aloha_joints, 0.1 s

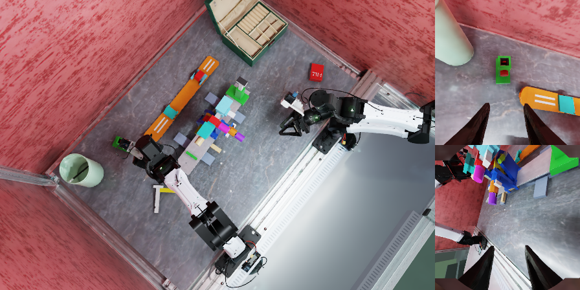R joints 28 25 20 -28 -27 40, 160 -138 137, 45 73 -51, 24 -65 -72, 47. L joints -8 111 80 -18 -10 -22, 513 256 111, 68 9 -73, 25 -96 11, 51. Camera 149 255 1323, 13 -16 -98, -77 -64 0
[-0.141, 1.932, 1.399, -0.306, -0.183, -0.383, 0.57, 0.482, 0.445, 0.341, -0.488, -0.467, 0.707, 0.52]

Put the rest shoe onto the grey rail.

[-0.138, 2.024, 1.497, -0.303, -0.252, -0.350, 0.58, 0.482, 0.445, 0.341, -0.488, -0.467, 0.707, 0.52]
